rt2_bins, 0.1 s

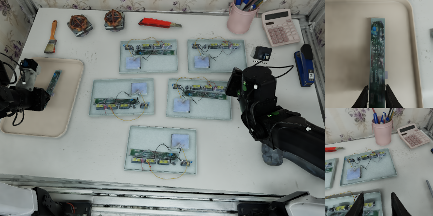R 390 -230 140, 90 -9 -43, -16 -98 -11, 40. L 354 393 51, 50 -10 -86, -13 -99 4, 23. Camera 5 -5 718, 42 1 -91, 0 -100 -1

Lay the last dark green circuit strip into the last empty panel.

0 129 131 127 131 134 127 149 128 121 128 130 127 126 221
